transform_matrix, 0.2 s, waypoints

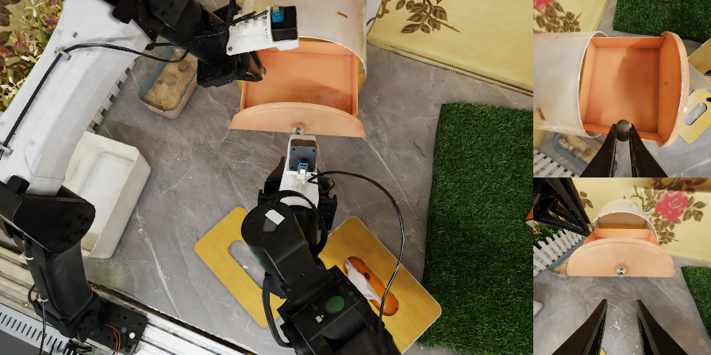R 342 42 216, 87 26 -42, 29 -96 1, 40. L 450 154 250, 28 -48 -83, -92 -37 -9, 15. Camera 162 13 742, 27 12 -96, 37 -93 -1
right matrix: 0.397 0.294 0.869 0.342 0.129 -0.956 0.265 0.042 0.909 0.007 -0.417 0.216; gripper: 0.040
left matrix: 0.261 -0.925 0.276 0.450 -0.797 -0.368 -0.479 0.154 0.544 -0.095 -0.833 0.250; gripper: 0.015

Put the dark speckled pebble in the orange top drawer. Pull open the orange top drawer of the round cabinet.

right matrix: 0.401 0.293 0.868 0.343 0.129 -0.956 0.263 0.043 0.907 0.006 -0.421 0.213
left matrix: 0.258 -0.937 0.234 0.450 -0.800 -0.343 -0.493 0.144 0.542 -0.060 -0.838 0.247; gripper: 0.011
